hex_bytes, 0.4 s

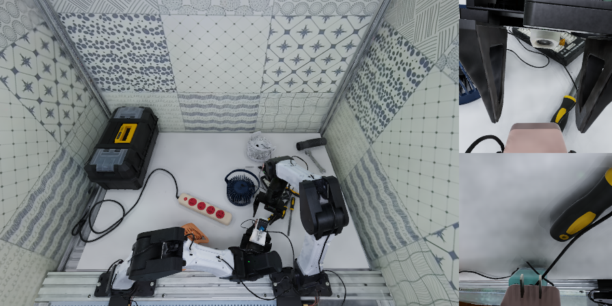R 135 809 316, -30 83 -47, 91 10 -40, 62. L 117 804 274, 29 40 87, 95 3 -32, 40. Camera 884, 0 78 62, 100 0 0

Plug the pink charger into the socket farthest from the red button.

80790578C7D19667F649C9B467286D7E962C82AFFF
